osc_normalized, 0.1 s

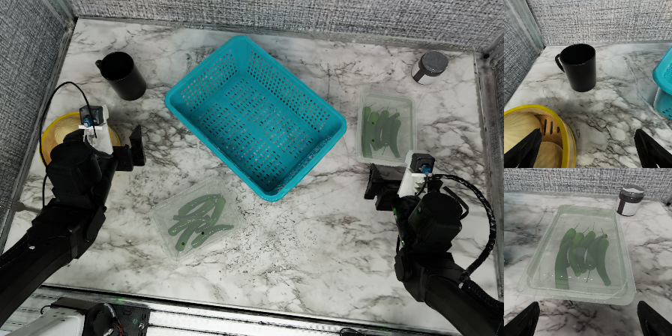R 379 -293 72, 89 3 -45, 5 -100 3, 93. L 389 322 118, 89 14 -44, 11 -99 -11, 93. Camera 148 -3 756, 28 3 -96, 11 -99 0

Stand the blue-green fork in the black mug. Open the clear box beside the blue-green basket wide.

[-0.012, -0.005, -0.015, 0.004, 0.085, -0.014, -1.00, -0.075, 0.028, -0.043, 0.166, 0.101, -0.063, -1.00]
